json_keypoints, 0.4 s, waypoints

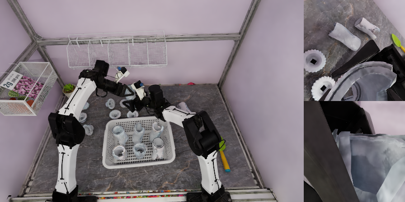R 468 60 200, 44 87 -23, 85 -49 -22, 88. L 483 60 233, 13 -79 -60, -69 -51 52, 55. Camera -116 -50 876, 64 -1 -77, -3 -100 -1
{"right": {"points": [415.6, -44.1, 227.6, 422.8, 86.3, 212.0, 514.1, 33.7, 188.2]}, "left": {"points": [467.0, 154.3, 305.3, 456.9, 40.7, 252.2, 508.8, 79.3, 213.3]}}

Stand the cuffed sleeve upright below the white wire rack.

{"right": {"points": [388.0, -102.0, 247.9, 401.8, 27.4, 227.5, 491.8, -30.7, 209.3]}, "left": {"points": [463.7, 164.4, 313.0, 478.1, 64.6, 245.7, 501.7, 84.3, 230.4]}}
